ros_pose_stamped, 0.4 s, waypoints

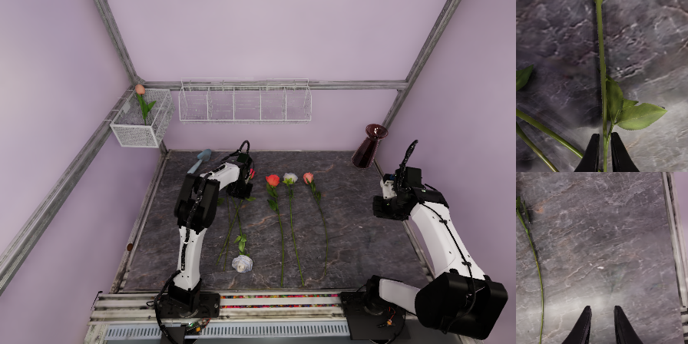R 260 -362 173, 40 -8 -91, -18 -98 1, 24. L 428 145 28, 18 -5 -98, -28 -96 0, 12. Camera -154 86 866, 66 -2 -75, -1 -100 1
right_pose: {position: {x: 0.2601, y: -0.3619, z: 0.1731}, orientation: {x: 0.974, y: -0.089, z: 0.208, w: 0.023}}
right_gripper: {position: 0.0241}
left_pose: {position: {x: 0.4279, y: 0.1448, z: 0.0276}, orientation: {x: 0.986, y: -0.142, z: 0.092, w: 0.013}}
left_gripper: {position: 0.0117}

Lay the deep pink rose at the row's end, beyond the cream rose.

right_pose: {position: {x: 0.2600, y: -0.3618, z: 0.1730}, orientation: {x: 0.974, y: -0.089, z: 0.207, w: 0.023}}
right_gripper: {position: 0.0244}
left_pose: {position: {x: 0.4196, y: 0.1472, z: 0.0093}, orientation: {x: 0.987, y: -0.143, z: 0.073, w: 0.008}}
left_gripper: {position: 0.0000}
